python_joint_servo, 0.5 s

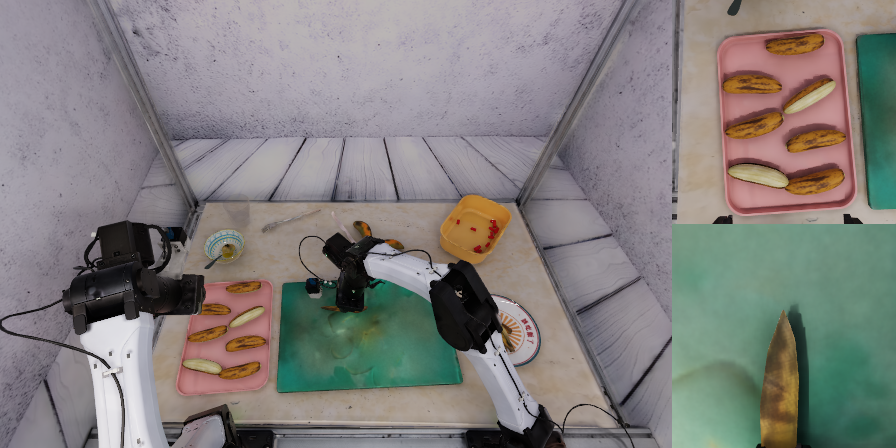R joints 45 135 110 -58 -9 -41, 329 48 31, -2 20 -98, 100 -7 -4, 9. L joints 18 62 84 -84 9 17, 206 348 305, 50 0 -87, 1 -100 0, 45. Camera -133 63 888, 66 1 -75, 0 -100 -1
right.servo_j([0.780, 2.357, 1.919, -1.018, -0.152, -0.720])
right.gripper.move(0.009)
left.servo_j([0.318, 1.078, 1.472, -1.474, 0.154, 0.289])
left.gripper.move(0.045)

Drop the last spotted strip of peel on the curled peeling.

right.servo_j([0.572, 1.828, 1.326, -0.862, -0.117, -0.509])
right.gripper.move(0.006)
